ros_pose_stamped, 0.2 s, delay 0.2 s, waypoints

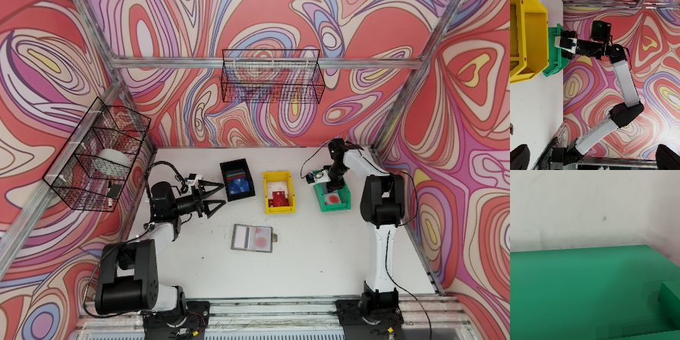R 478 -266 33, 13 4 -99, 99 9 14, 51. L 315 170 212, 34 -94 -4, 3 -4 100, 91. Camera -130 61 878, 64 -1 -77, -1 -100 0
right_pose: {position: {x: 0.4785, y: -0.2662, z: 0.0329}, orientation: {x: 0.670, y: 0.739, z: 0.062, w: 0.035}}
right_gripper: {position: 0.0515}
left_pose: {position: {x: 0.3151, y: 0.1702, z: 0.2115}, orientation: {x: 0.710, y: 0.131, z: 0.115, w: 0.682}}
left_gripper: {position: 0.0905}

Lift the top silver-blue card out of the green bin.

right_pose: {position: {x: 0.4691, y: -0.2668, z: 0.0288}, orientation: {x: 0.669, y: 0.740, z: 0.061, w: 0.032}}
right_gripper: {position: 0.0628}
left_pose: {position: {x: 0.3151, y: 0.1702, z: 0.2111}, orientation: {x: 0.710, y: 0.124, z: 0.115, w: 0.683}}
left_gripper: {position: 0.0910}
